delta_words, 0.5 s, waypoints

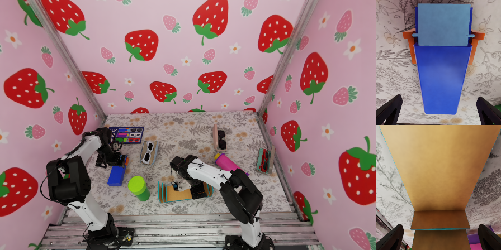R 47 843 304, 29 95 5, -12 -2 99, 96. L -419 825 413, -1 100 -6, 100 1 1, 96. Camera 900, -2 76 65, 100 2 0

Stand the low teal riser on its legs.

R right 10 down 21 tipnear 1 tipright 1 open 1 L right 2 up 2 tipnear 1 tipright 1 open 1
